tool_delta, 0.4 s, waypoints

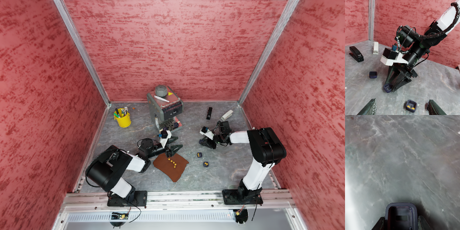R 220 851 476, -65 72 24, 37 2 93, 30. L 39 697 386, 92 3 38, 38 -18 -91, 53. Camera 870, 1 77 64, 100 -1 0

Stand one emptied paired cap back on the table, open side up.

R501502501499501499528 L500500500500500500501
